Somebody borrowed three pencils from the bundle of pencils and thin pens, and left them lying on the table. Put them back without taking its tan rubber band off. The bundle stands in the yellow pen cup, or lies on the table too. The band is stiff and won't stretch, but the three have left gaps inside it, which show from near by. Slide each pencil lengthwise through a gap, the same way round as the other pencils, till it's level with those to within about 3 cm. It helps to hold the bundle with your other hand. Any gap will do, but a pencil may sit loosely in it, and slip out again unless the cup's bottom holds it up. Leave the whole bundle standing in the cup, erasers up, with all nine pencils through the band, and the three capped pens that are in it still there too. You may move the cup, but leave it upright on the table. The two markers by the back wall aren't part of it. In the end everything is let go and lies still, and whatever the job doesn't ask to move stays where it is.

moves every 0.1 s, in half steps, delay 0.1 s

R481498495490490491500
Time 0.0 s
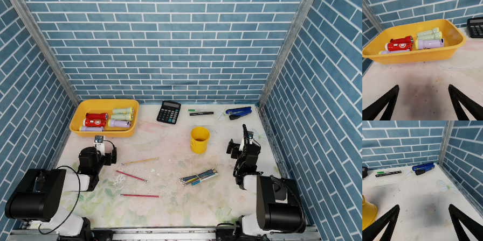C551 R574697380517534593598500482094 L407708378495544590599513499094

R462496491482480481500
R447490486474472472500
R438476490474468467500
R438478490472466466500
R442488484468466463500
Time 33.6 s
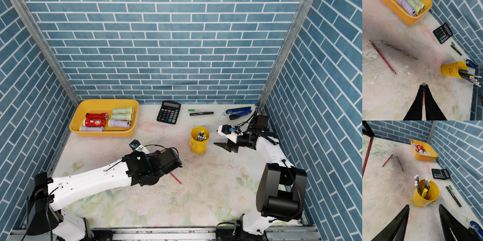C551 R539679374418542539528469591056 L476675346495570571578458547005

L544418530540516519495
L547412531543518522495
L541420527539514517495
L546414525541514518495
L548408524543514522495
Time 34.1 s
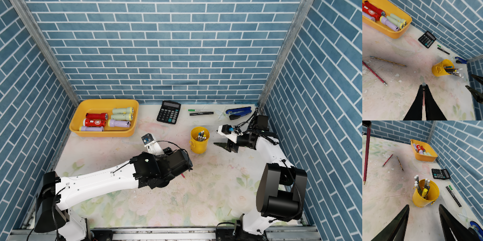C551 R539679374418542539528469591056 L484666349498556582588461529005

L546414523539512517495
L550410519540512519495
L552406518542512520495
L549410515539510517495
L552408512539510517495
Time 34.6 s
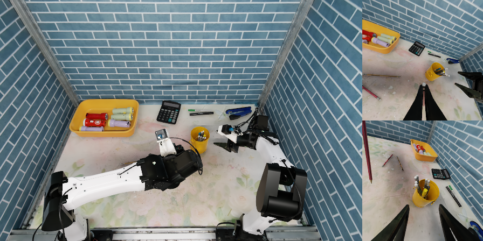C551 R539679374418542539528469591056 L495656351502540591595470511005

L554400511540510519495
L551404510536510516495
L556400506537510518495
L560398505538508520495
L557402503536508516495
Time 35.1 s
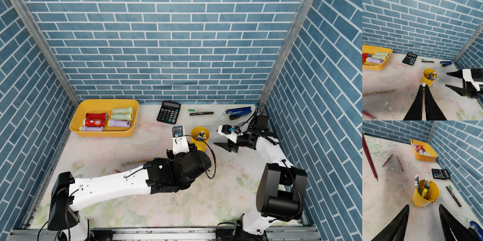C551 R539679374418542539528469591056 L506646352508525597599484496005

L559400503537508518495
L559398503537508518495
L553402503534506515495
L557404503536508516495
L556408506536508516495
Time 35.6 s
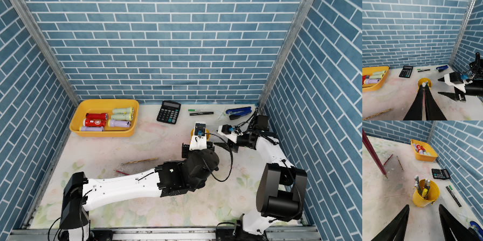C551 R539679374418542539528469591056 L519635352514508599599505485005

L547416505532506511495
L544430508532506509495
L540438510529508508495
L539444513528508506495
L525448509522506500495
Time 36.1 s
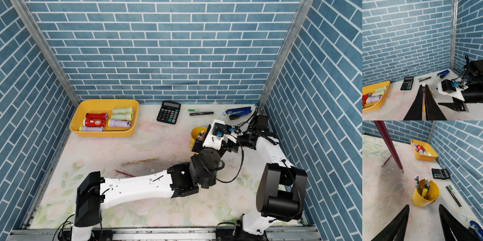C551 R540679374418542539528469591056 L528632354518497598596520483005

L512458508517504493495
L499464509511502489495
L496470512510502487495
L497484514506502489495
L497494514505502491495
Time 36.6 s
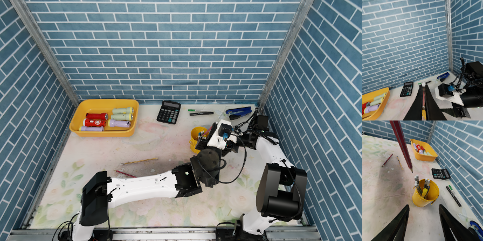C551 R540679374418542539528469591056 L530630355520492598596522482005

L499500513505502491495
L499498513505502491495
L500492511505502491495
L499488509505500491495
L500486506505500491495
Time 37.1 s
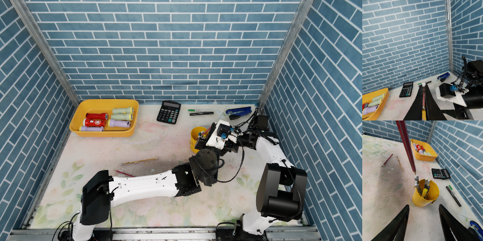C551 R540679374418542539528469591056 L529632356521491597596522482005

L500486504503500492495
L500486504503500492495
L498484505503500492495
L498486505503500492495
L499488503
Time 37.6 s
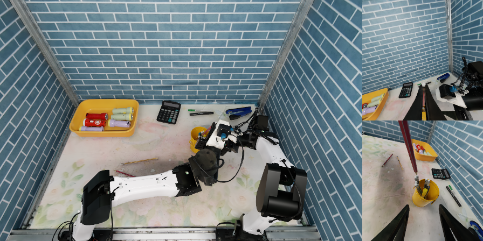C551 R540679374418542539528469591056 L529632357520490597596521482005

L499490503
L500492500
L502494499
L500494500
L500494500
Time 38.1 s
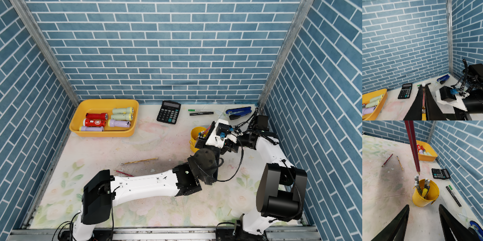C551 R540679374418542539528469591056 L529631357520489597596519482005

L500496500
hold
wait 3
L489488500500502496495
L478474500502504489495
L483494505501502491495
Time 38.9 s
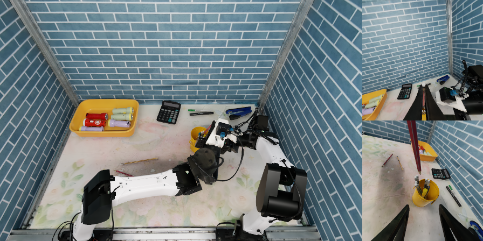C551 R540679374418542539528469591056 L530630357521488597596519482005

L486512508500502494495
L488516507500502494495
L490516506500502494495
L490518506500502494495
L490520506502502493495
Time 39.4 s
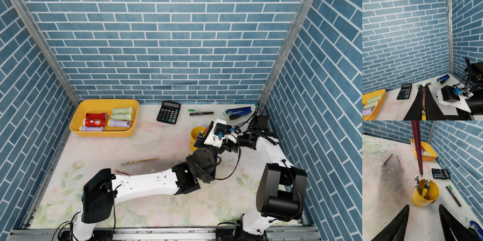C551 R540679374418542539528469591056 L529634360521488597596519481005

L490526508500500494495
L490528508500500494495
L493530509500500494495
L495538510
L495544510
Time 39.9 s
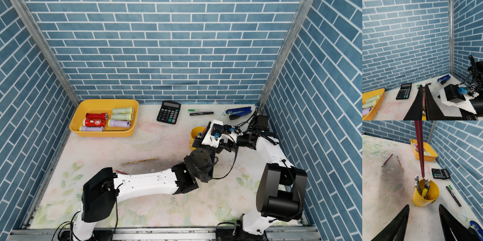C551 R540679374418542539528469591056 L527637362520487597597517482005

L495546510
L498548511
L498546511
L498546511
L496548512
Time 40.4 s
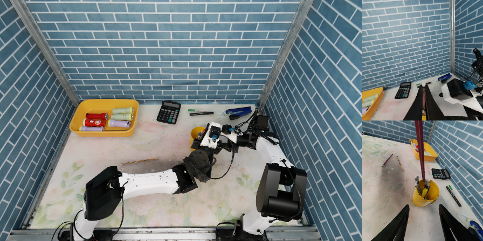C551 R540679374418542539528469591056 L527644364520487597597517482005

L496546512
L497542510
L497538508
L497530503
L497528503
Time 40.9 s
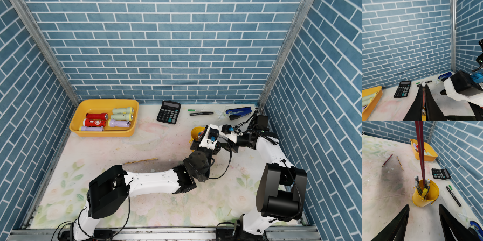C551 R540679374418542539528469591056 L526649366520487597597517482005

L497528503497502499495
L496532506
L496536506
L498534505
L499530503497500503495
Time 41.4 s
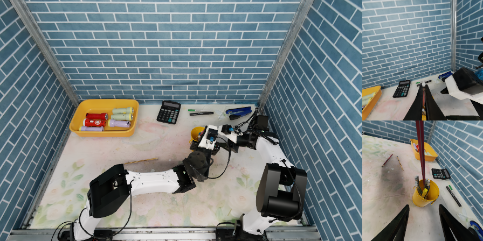C551 R540679374418542539528469591056 L526651368521488597597517482005

L497524499
L497520499
L497518499
L497518499
L497516499
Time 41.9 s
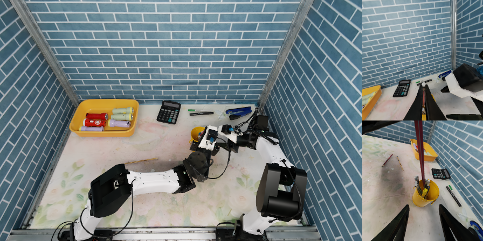C551 R540679374418542539528469591056 L526653368521488597597518482005

L497510499
L499504498
hold
hold
hold
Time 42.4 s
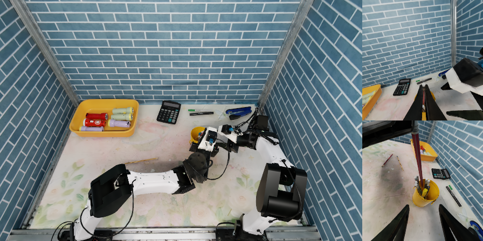C551 R540679374418542539528469591056 L526654368521489597596518481005

L499504503
L500510504500500496495
L499518509
L498526511
L496532517
L495534519501502497495
L495536519
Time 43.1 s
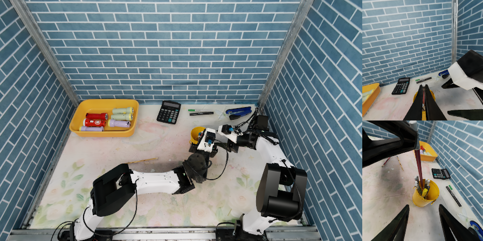C551 R540679374418542539528469591056 L525659370521489597597517481005

L495538519
L497538519
L498534516
L499528513
L498522511500500500495
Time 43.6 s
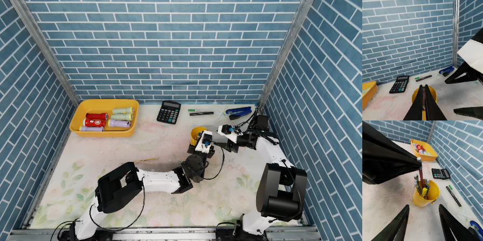C551 R540679374418542539528469591056 L524667373521489597597517481005

L497518510
L497516510
L495518510
L495522510499498503495
L495522510
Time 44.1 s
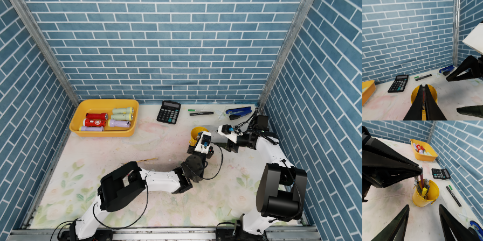C551 R540679374418542539528469591056 L524670374521489597597516481005

L497516508
L498508505501498504495
L497504503
hold
hold
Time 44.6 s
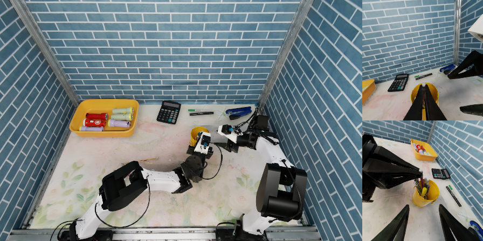C551 R540679374418542539528469591056 L524672375521489597597516481005

L499504503
L499504503
hold
hold
hold
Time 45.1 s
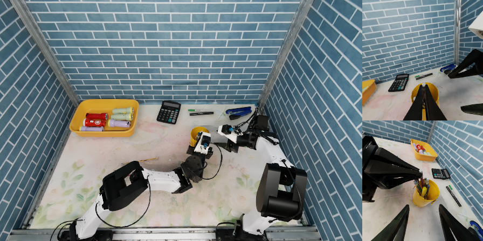C551 R540679374418542539528469591056 L524672375521489597597518481005

hold
hold
hold
L500498500500500500514
L500498500500500500511
L500498500500500500508
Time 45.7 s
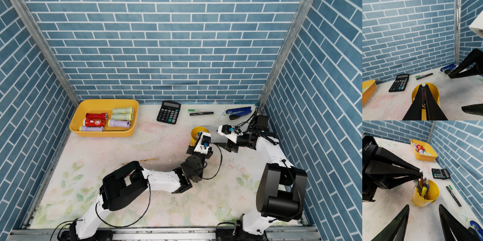C551 R540679374418542539528469591056 L524672375521489597597518482016

hold
hold
hold
L497474488497500497500
L495450476496498495500
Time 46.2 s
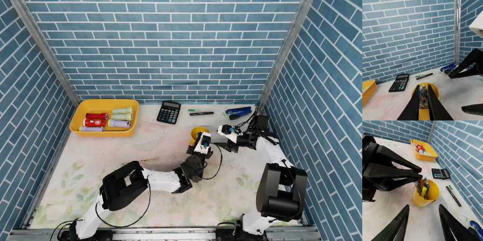C551 R540679374418542539528469591056 L524672375521489597596519481016

L474446467485492484500
L453436463478486472500
L436444463473484459500
L426462471469480454500
L418494483465478456500
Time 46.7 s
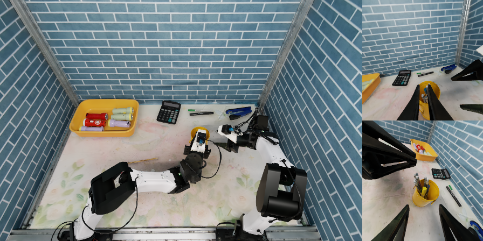C551 R540679374418542539528469591056 L517665371514498599599504486016

L416514488462476457500
L413526491462476459500
L405528494462474459500
L400530498462472459500
L400532496462470459500
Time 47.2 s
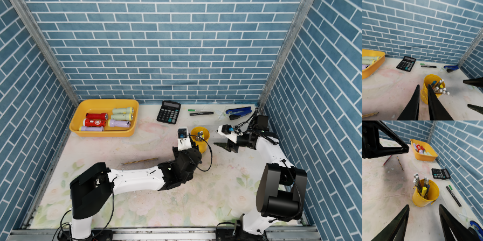C551 R540679374418542539528469591056 L503669371503518598598478501016

L405534494462472459512
L410534490462472459512
L414532489462472459507
L416528488462472459500
L420522486463470461500
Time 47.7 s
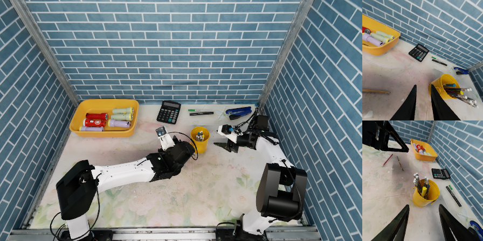C551 R540679374418542539528469591056 L487679372493541591588460525027

L421518486463470461500
L424514482463468461500
L425512480463468461500
L429510478466468462500
L430508476466468462500
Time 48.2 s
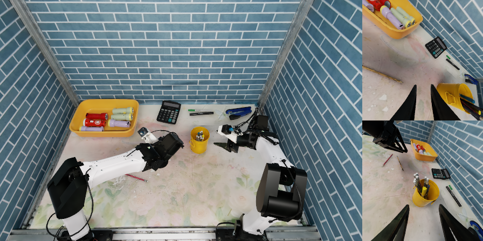C551 R540679374418542539528469591056 L473687372488563577571451551027

L430508474466468462500
L431510471464468463500
L430514469465468464500
L431518467463470465500
L432522464462470468500
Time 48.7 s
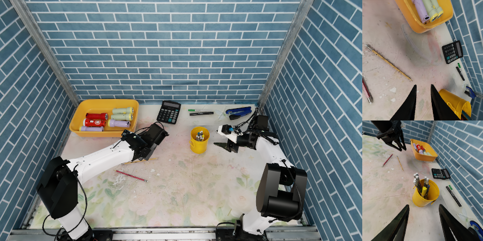C551 R540679374418542539528469591056 L460691372490580559546451574027

L433524462462470468500
L436524458462472468500
L438524456462472468500
L438522456462470468500
L440520457462470468500
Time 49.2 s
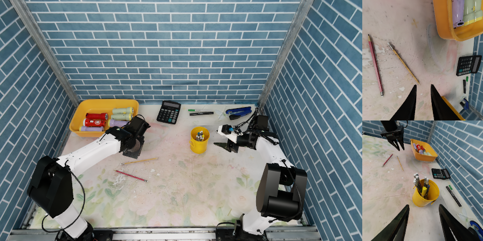C551 R540679374418542539528469591056 L446698370497592539521462590027

L442520456459470467500
L443520454459472467500
L466512457469480476500
L472516455469482480500
L476518456469484482500
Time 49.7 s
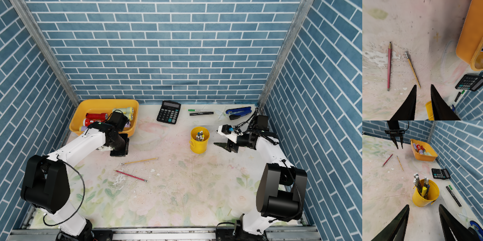C551 R540679374418542539528469591056 L435701368509597524499476597027

L471520458469484482500
L473518463471486488500
L481518462475488491500
L488516464475490491500
L487512466477490492500
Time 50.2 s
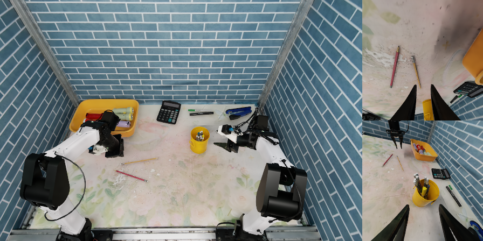C551 R540679374418542539528469591056 L431704367517597516489486598027

L481512467477490492500
L483510468477490492500
L486508469477490492500
L486508469478492494500
L492502473483494496500
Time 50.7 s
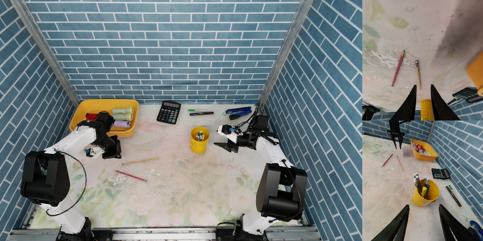C551 R540679374418542539528469591056 L426707365522597509482495598027

L497496475486496497500
L502494478489498498500
L502494478489498500500
L500494478489498500500
L500494478489498500500
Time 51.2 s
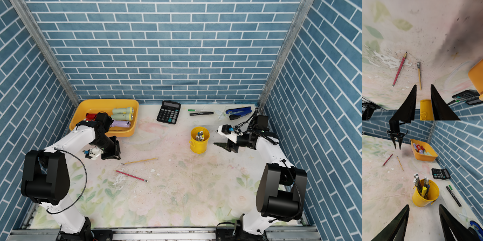C551 R540679374418542539528469591056 L426707364523597508482496598027

L499494481492500501500
L501496487
L501498491
L500498496
hold
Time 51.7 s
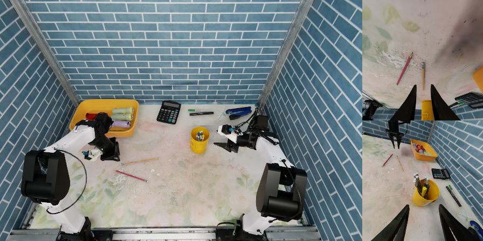C551 R540679374418542539528469591056 L426706362523597504482500598027

hold
L501496502
L499498503
L499498503
L499498503
hold
hold
L501498502
L501498502
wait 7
L504524500
L506544500
L507560497
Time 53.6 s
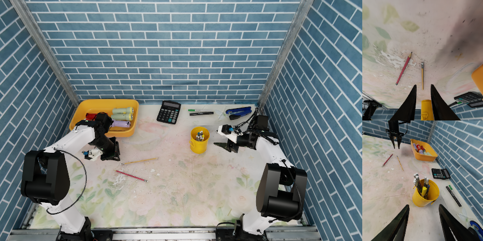C551 R540679374418542539528469591056 L426707363523597506481499598027

L509556496
L508552499
L506554500
L504556494494500500500
L503554492491500499500
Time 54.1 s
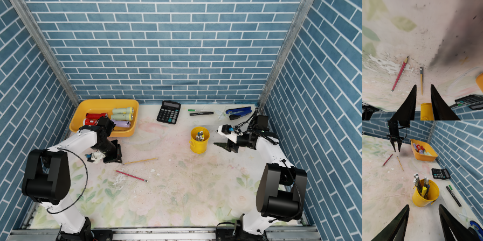C551 R540679374418542539528469591056 L427713363523597508481497598027

L503548492491500499500
L503540492492500501500
L502540489492500501500
L501542487492500501500
L501546487492500501500
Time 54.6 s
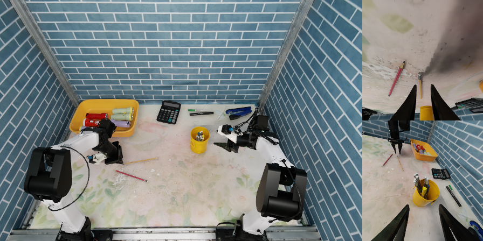C551 R540679374418542539528469591056 L427717364523597509480496598027

L501542487490500502500
L501536487490502502500
L501530487492502501500
L501528487492502501500
L502528484491502499500
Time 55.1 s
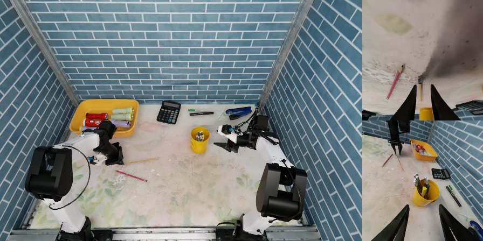C551 R540679374418542539528469591056 L427718364523597509480496598027

L502528484489502500500
L500526485492502501500
L501516491494502500500
L502506495
hold
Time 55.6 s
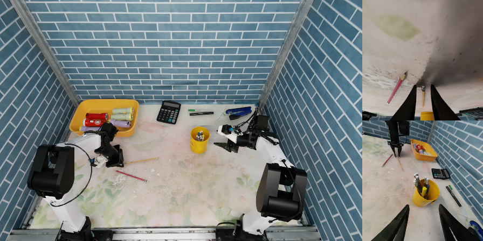C551 R540679374418542539528469591056 L427722362523597505480499598027

hold
L502500499498500501472
L502502499498500501472
L501502497498500501490
L499500498498500501495
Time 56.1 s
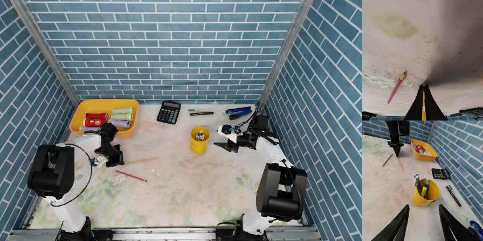C551 R540679374418542539528469591056 L427722362523597506480499598005

L499500498498500501495
L499500498498500501495
hold
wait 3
L506474500503502503495
L511446502505504507495
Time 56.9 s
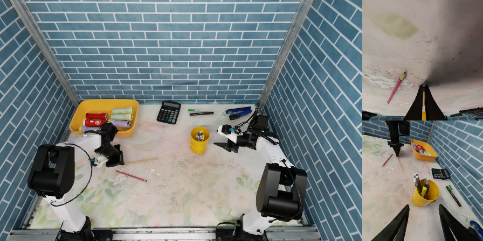C551 R540679374418542539528469591056 L428722362523597504480500598005

L526426511515510518495
L535410525529512525495
L539404528538514532495
L538404530543514533495
L530408533545512534495
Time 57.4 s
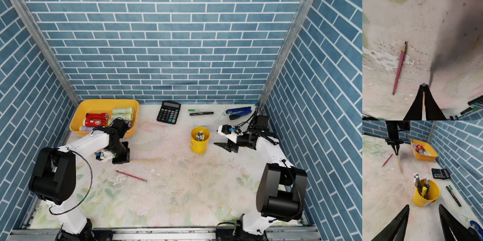C551 R540679374418542539528469591056 L438711363511599512495489599005

L526410535546510536495
L526410535548510535495
L528406534550512534495
L527404530552510533495
L524402529554510533495
